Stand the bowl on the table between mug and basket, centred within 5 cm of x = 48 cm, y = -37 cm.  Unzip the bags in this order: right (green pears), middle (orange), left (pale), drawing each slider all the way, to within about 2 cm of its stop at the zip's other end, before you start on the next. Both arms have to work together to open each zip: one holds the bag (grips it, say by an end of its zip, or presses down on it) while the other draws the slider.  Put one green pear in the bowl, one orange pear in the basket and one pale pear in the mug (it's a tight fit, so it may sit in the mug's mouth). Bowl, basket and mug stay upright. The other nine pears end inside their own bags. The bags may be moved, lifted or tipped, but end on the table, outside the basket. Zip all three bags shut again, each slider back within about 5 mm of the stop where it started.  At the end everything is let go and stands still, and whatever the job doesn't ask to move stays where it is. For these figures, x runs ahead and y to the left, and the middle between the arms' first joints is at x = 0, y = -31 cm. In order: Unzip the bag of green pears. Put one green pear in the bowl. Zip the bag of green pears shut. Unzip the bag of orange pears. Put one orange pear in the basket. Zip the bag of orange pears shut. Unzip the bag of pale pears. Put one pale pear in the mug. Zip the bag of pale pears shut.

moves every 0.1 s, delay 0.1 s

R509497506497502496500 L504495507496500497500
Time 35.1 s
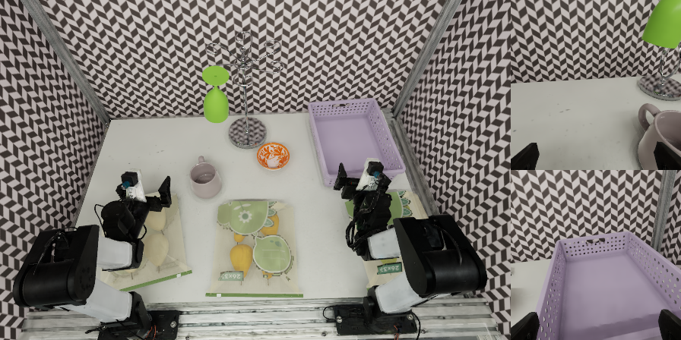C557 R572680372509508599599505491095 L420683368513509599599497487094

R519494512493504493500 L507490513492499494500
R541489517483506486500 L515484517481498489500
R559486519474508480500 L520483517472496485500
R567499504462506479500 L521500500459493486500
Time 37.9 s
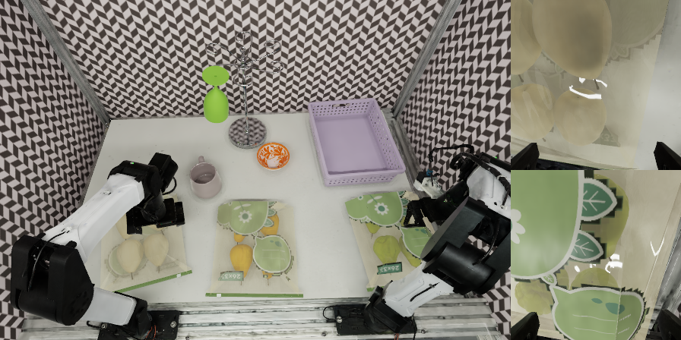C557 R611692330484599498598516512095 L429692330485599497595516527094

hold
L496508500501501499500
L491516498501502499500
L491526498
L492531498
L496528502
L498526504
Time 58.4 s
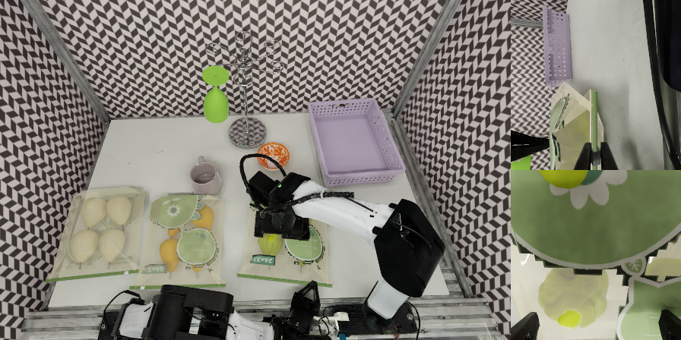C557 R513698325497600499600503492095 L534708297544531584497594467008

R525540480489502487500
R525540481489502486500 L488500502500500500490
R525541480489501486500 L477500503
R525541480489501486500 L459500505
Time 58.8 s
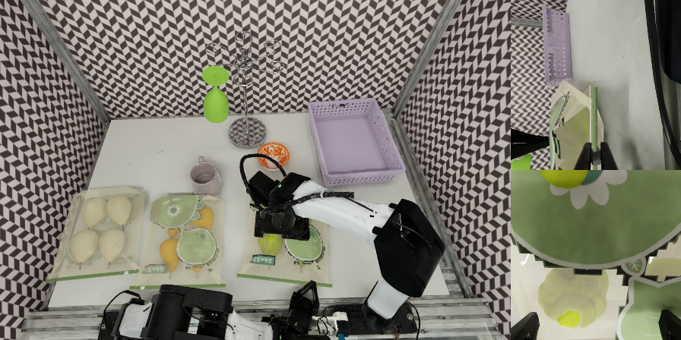C557 R513698325497600499600503492095 L532708297544532584497594467008

R524540480489501487500 L449501506
R524540481489501487500 L442501507
R524540481489501487500 L441500508
R525540481489502487500 L441500508
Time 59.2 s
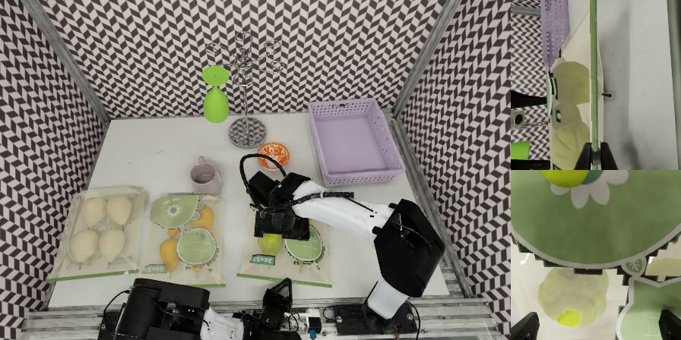C557 R513698325497600499600503492095 L515708299544532584496594466008

R525540481489501487500 L441501507
R525540481489501487500 L443501507
R525540481489501486500 L445501506
R525540482489501486500 L454501505
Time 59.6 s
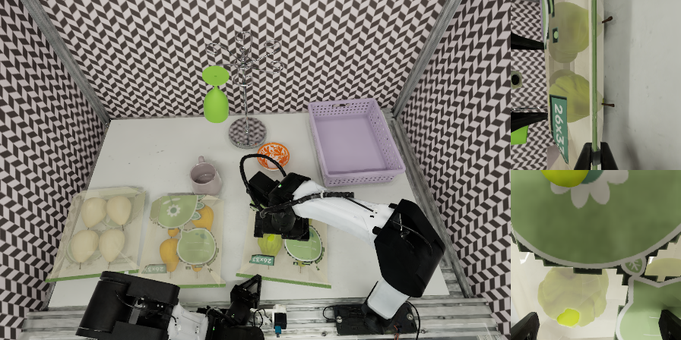C557 R513698325497600499600503492095 L495708301545533583496594465008

R526540482490501486500 L459501505
R526540482490501486500 L477500505502498500493
R526540482490501486500 L491500503
R527541482490501485500 L493500504502497501523
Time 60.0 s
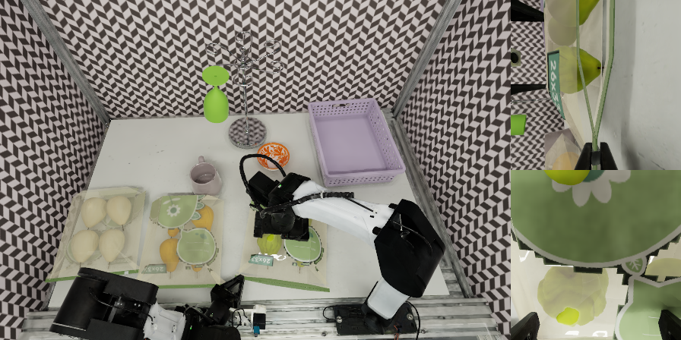C557 R513698325496600498600503492095 L485708301546533582496594465008

R527541482490501486500 L493500504502497501523
R526540482490501486500 L494500504502497500518
R527540482490501486500 L502495502502498497500
R527541482490501485500 L505494501501498496500
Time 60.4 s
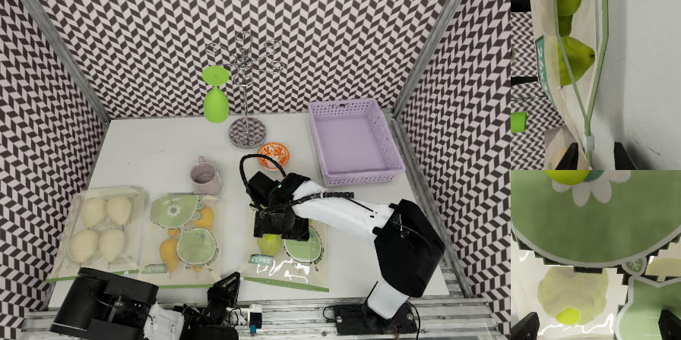C557 R513698325496600498600503492095 L482710302544534584493594466030

R527541482490501485500 L505495500501499496500
R527541482490501485500 L505496499500500497500
R527540483490501486500 L505497499
R522533487492501488500 L503497489
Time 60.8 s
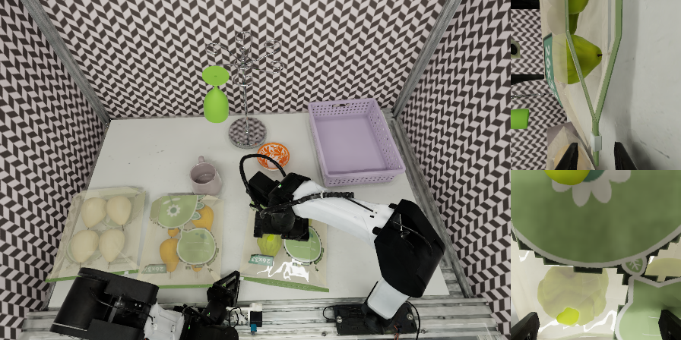C557 R513698325496600498600503492095 L482708302543532584496594467030

R517525491495501491500 L501497480
R510514497498501495500 L504493475497497493500
R504504503501501498500 L504489477494492487500
R506492502 L508486487489486478507
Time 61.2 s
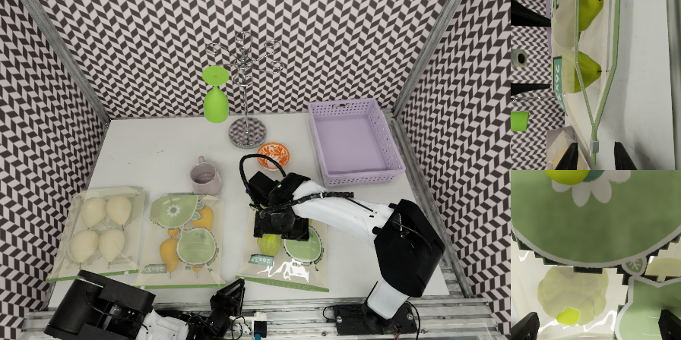C557 R513698325497600498600503492095 L487707296546531583502593465030

R507479502 L510486493487483472507
R510477516 L511490497485481468508
R512480528502501498500 L514493496485481466505
R520491549503500497500 L516497496485482464507
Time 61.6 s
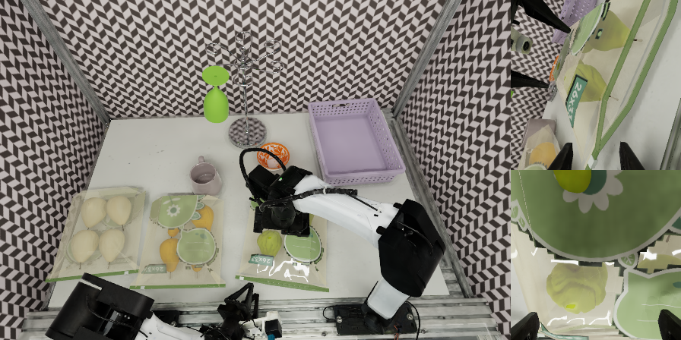C557 R513692328496600499599504491095 L495701291542529586537581454039

R524500563504498495500 L516499496486482462505
R526503574505496495500 L517503496486482461507
R525502579506495496500 L518505496487482460505
R523501574506494496500 L518509496488482460508
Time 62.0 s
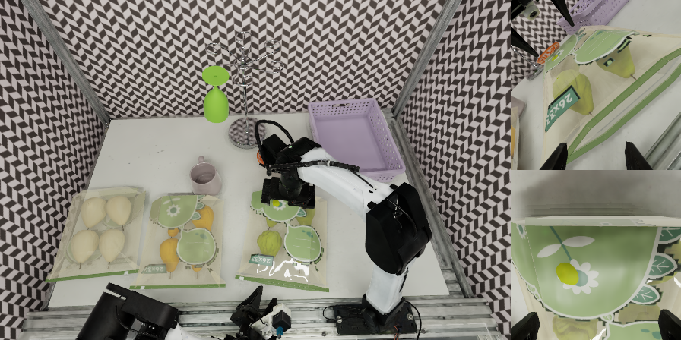C557 R519691349497600503599503488095 L504701289538527589573550454048

R521501569505494496500 L517512496489482460506
R515512546503494496500 L511514498492484467506
R510522526501495497500 L505513500494487473500
R506536506499496497500 L496507502498492485500
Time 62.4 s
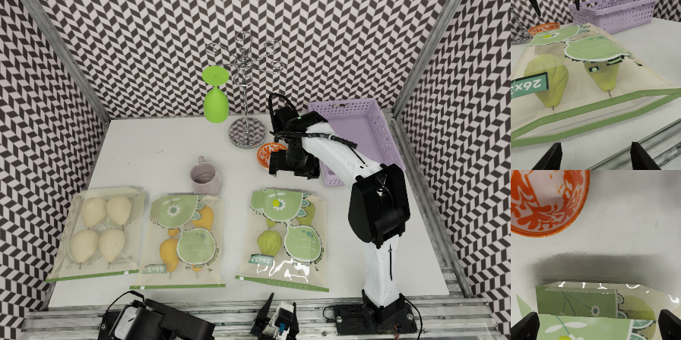C557 R524691370498600509599503490095 L514705286533524591593508464057

R502545500500497498500 L491502504501495494500
R499543496 L490499504502498501500
R497534496 L492499503503499504500
R496519502504500500500 L492500503504500506500
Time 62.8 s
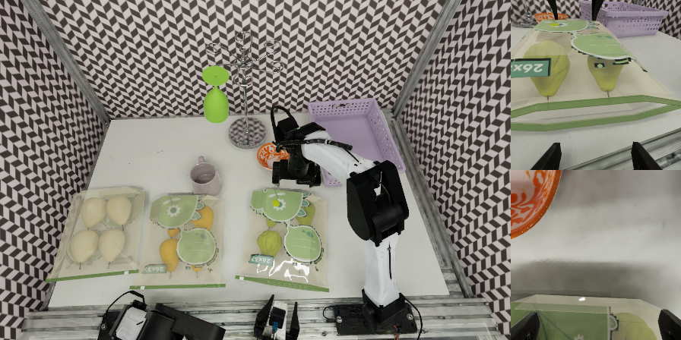C557 R527702368500600505600500492095 L514707286531522592595493470057

R495510505504500500500 L492500503504500507500
R495504505504500500500 L493500503504500507500
R497503503 L495501502503500506500
R497503501 L497501501502500504500
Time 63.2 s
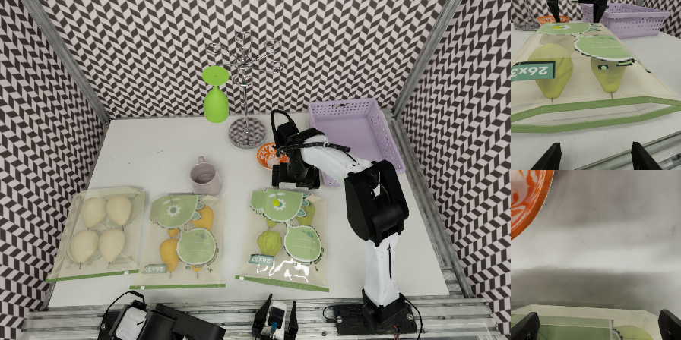C557 R526705369499600507600502493095 L513706287530521593595496470057

R498503500
R498502499
R499501500
hold
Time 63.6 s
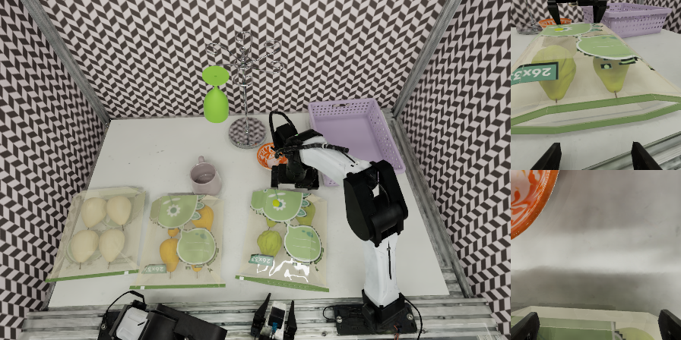C557 R526706369500600508600501493095 L512707287530521593595500470057

hold
hold
hold
R501491501500501500500 L495493502496500501491
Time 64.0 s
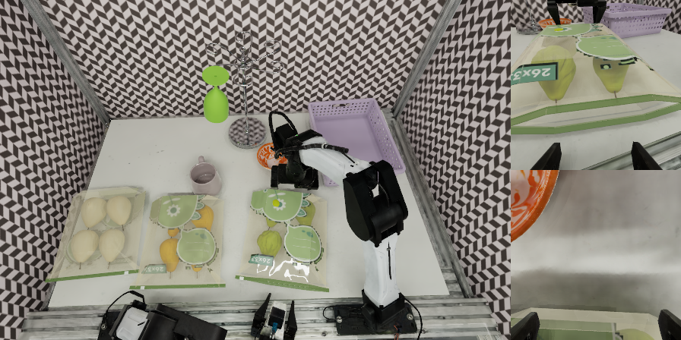C557 R526706369500600509600501493095 L512707287530521593595500470057

R502481502500502500500 L490487503492499502491
R502465505500505500500 L475480512484499505475
R502450507501507500500 L463474521477499507480
R491456499500506500500 L450481535470500510470
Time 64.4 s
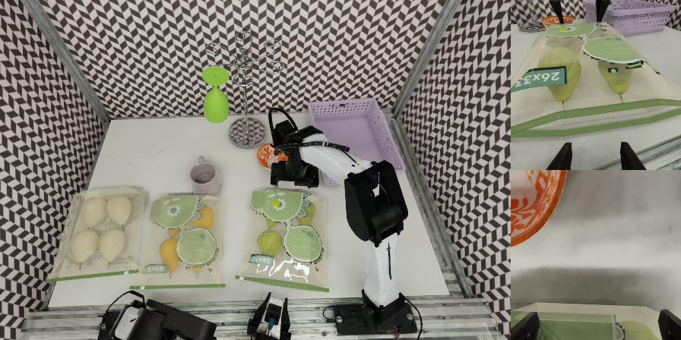C557 R525701370500600509600501491095 L508703289528527592596500471035

R482471487497505499500 L448493541467503511480
R461488471493503499500 L456507533470506511486
R443495464491501499500 L469514521474509510500
R433500463490501500500 L490521505481510506494
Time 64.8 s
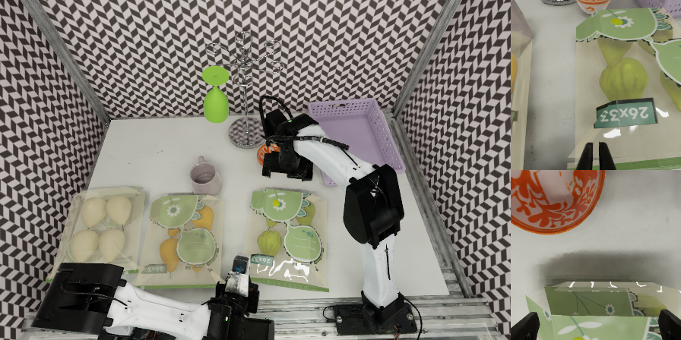C557 R517690368499599510599502488095 L488697304520552583597499477004

R433505463489503500500 L500525496487510504500
R451511469490505500500 L505520493491508501500
R466514475491505499500 L506512493494506499500
R485519484492505499500 L506507495495504498500
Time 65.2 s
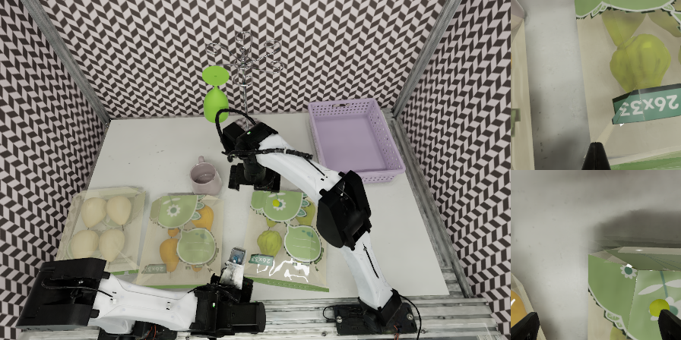C557 R495691357498600505599502490095 L485702305521562576596502472000

R494522492494504499500 L505505496496503498500
R500518497496503500500 L504514497496503499500
R501514499497502500500 L503523497496503499500
R500508500 L502530497497502499500
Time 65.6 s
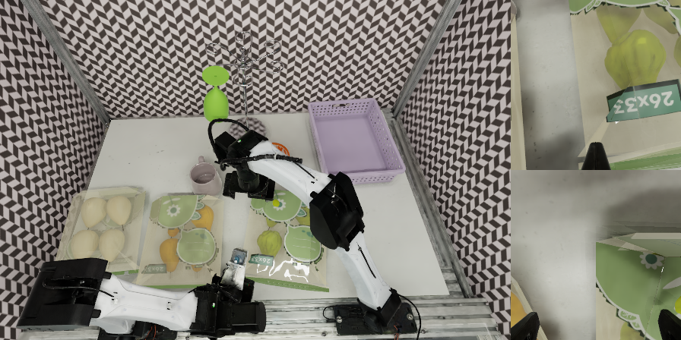C557 R492696354500600501599500487095 L486704304523563574595501470000

R499504501 L504530497498502498500
R499504500 L506519498498501496500
R500504500 L505511497497502497500
R500504499 L506503497497502497500
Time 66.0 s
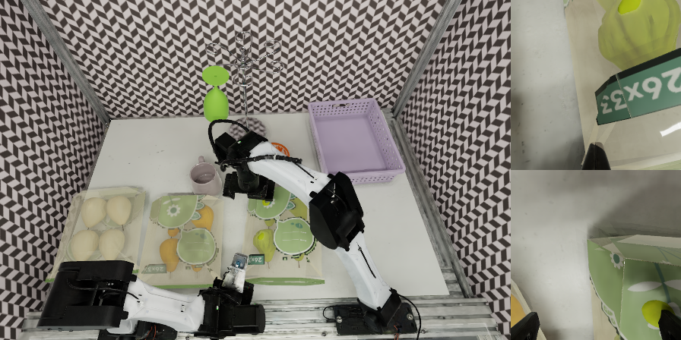C557 R492696354500600501599501487095 L486712305522563575595503470000

R500504500 L505502497497502497500
R501504500 L503493497497501498500
R501503500 L502485497497501498500
R501503500 L502476498497501499500
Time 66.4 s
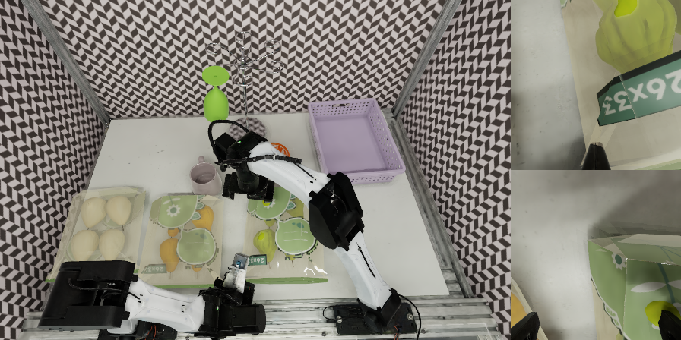C557 R491697354499600500599501487095 L486711304523563574595502470000

R501502501 L503469498498501498500
R502489501 L503469498
R501478501 L499473498
R515476508502500500500 L507481491503501500514
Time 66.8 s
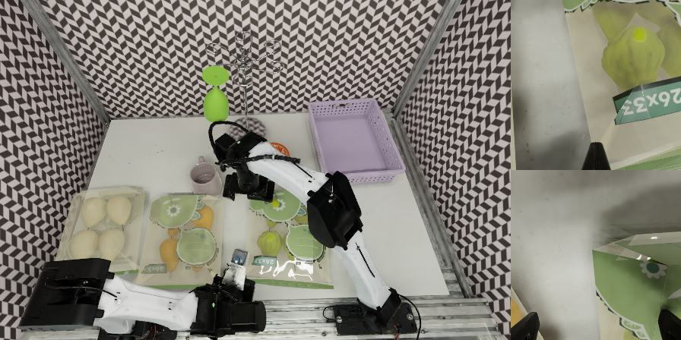C557 R492697354500600499599500486095 L487703304524563574595499469000

R529480513502500499500 L516486483507500498509
R555487523504500498500 L532492469516499494524
R571485532507498498500 L544497459523497491516
R576480538511497500500 L546501462528496488529
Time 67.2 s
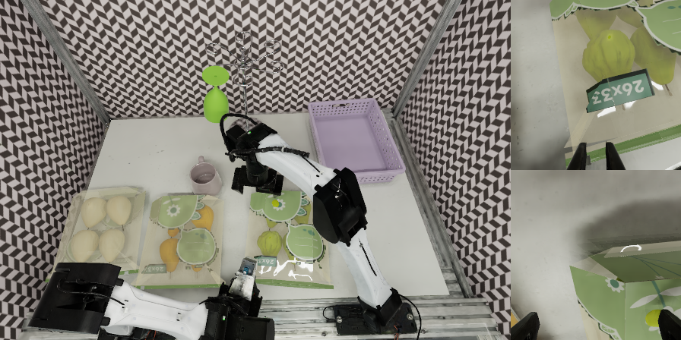C557 R502696359502600497598498483095 L494702297526558577594503466021

R571475545514495501500 L543501469530495484520
R550486535514493501500 L528501486528496484523
R532498523511492500500 L517501496525498485513
R513517509509492499500 L506495501517499489506
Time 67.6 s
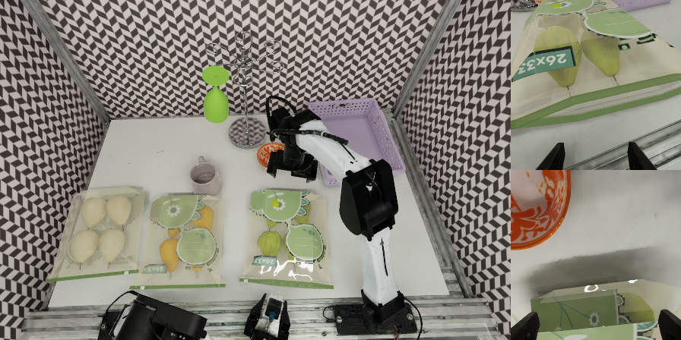C557 R525695371502600502598499479095 L508709287529535589595503468055

R499527503508493500500 L505489500511500491500
R495521501509495501500 L505487498506500492500
R492509502510496502500 L505488497504501494500
R490495507511496502500 L503491497504501497500
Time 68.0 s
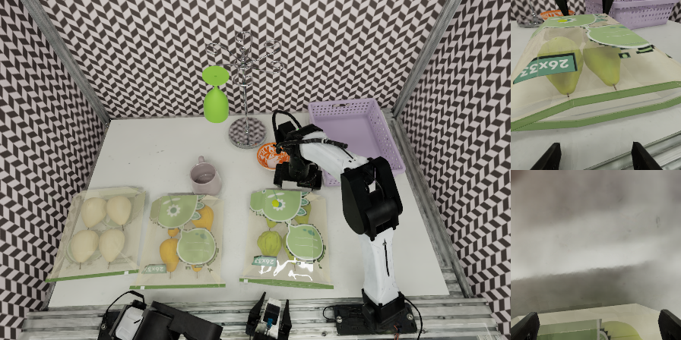C557 R529708368503600500598497482095 L509709288529525592595500470058

R491486508510496502500 L502493497503501498500
R493481508509497502500 L502494498503501498500
R495482506508497501500 L501496499
R496482504507497501500
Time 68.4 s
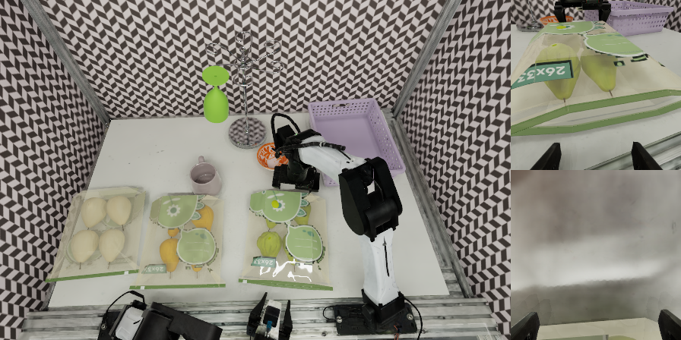C557 R528710369502600503599498483095 L510707287530522593595498469058

R496482504507497501500
R497484503506498501500
R498491502504498500500
hold
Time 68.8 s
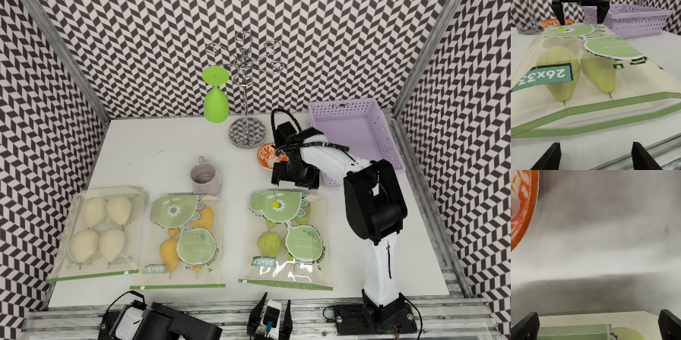C557 R526705370500600509599501485095 L510706287531521593595498469058

R501504499
R501504498
R500503499
R500503499
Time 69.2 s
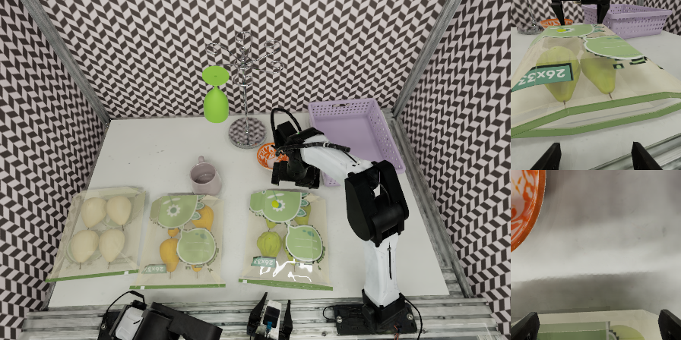C557 R527705370501600510599500486095 L510706287531521593595499469058

R500503499
R500503499
R500503499
R500503499
R500502499
R500502500
R500502500
R500502500
R500502500
R500502500
R500502500
R500502500
R497502495499498500500 L509502501500499500500
R494501490500495500500 L518503502500498500500
R494501490500495500500 L527505502501497500500
R495497494501496500500 L530507504502497500500
R498492501502498501500 L519506513502496502500
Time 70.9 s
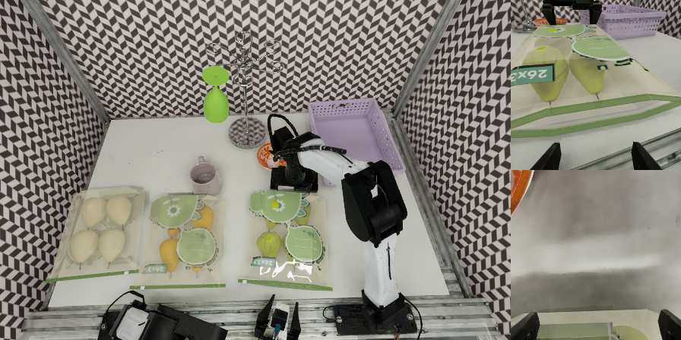C557 R526707367502600508599499489095 L516707286531521593595496469058

R499491503 L508503520502495502500
R500491503 L504501525502494501500
R500491502 L504500527502494501500
R500491502 L504499529502493500500
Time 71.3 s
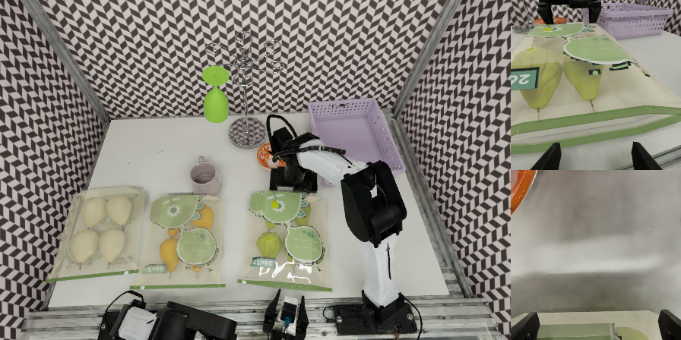C557 R525707367502600508600499490095 L519708291526521594596498473058

R500491502 L503499530502493500500
R500491502 L503498533502493500508
R500492502 L503496535503493500508
R500496496499500501500 L503495536503493499507
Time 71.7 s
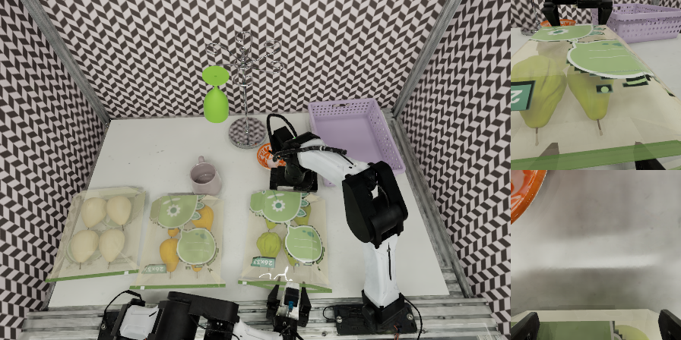C557 R525706367501600509600500491095 L520708299520520596598500480063

R500501489495500500500 L504493535503493499500
R500503489495500500500 L505491533504494498500
R501504489495500500500 L505490532505495497500
R500503491496500500500 L503490530505495497500
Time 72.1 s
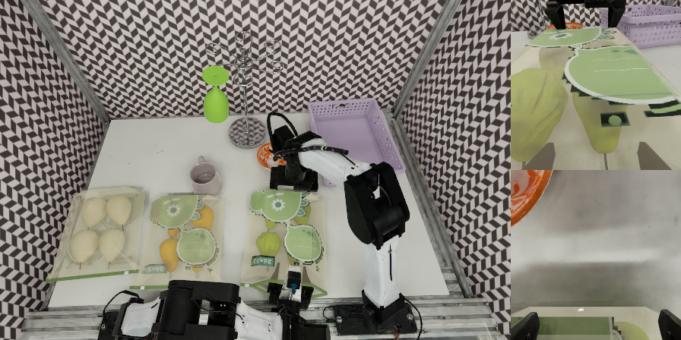C557 R525705367501600509600500491095 L520708309514519597599502486067

R500503492496500500500 L505489528505496496500
R500503493497500500500 L506488519504497496500
R500503493497500500500 L504491512503497496500
R500503493497500500500 L502493508502497497500
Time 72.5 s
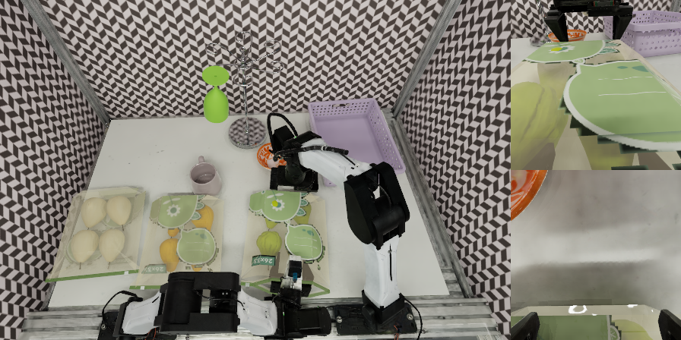C557 R525705366501600508600500491095 L521707315512516598599502488068

R500503494497500500500 L500495507502497497500
R500503494 L500495507501497497500
R501503494 L500496507501497497500
R500503494 L500496507501498497500
